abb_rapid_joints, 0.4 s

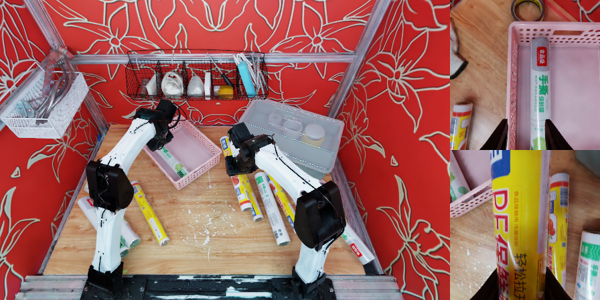R joints 30 103 91 -55 -4 15, 367 -87 156, 31 25 -92, 27 -95 -17, 39. L joints -17 129 129 -73 -25 -55, 497 229 160, 37 33 -86, 67 -74 0, 41. Camera -138 -59 874, 64 1 -77, 0 -100 -1
T_ROB_R: MoveAbsJ [30.1,102.9,90.6,-54.7,-4.0,15.1], vmax, fine, tool0;
T_ROB_R: g_MoveTo 38.8;
T_ROB_L: MoveAbsJ [-16.6,129.4,128.8,-72.7,-25.3,-54.9], vmax, fine, tool0;
T_ROB_L: g_MoveTo 40.6;

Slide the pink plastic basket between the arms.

T_ROB_R: g_MoveTo 24.5;
T_ROB_L: MoveAbsJ [-18.5,113.7,106.4,-72.6,-11.5,-61.6], vmax, fine, tool0;
T_ROB_L: g_MoveTo 40.0;
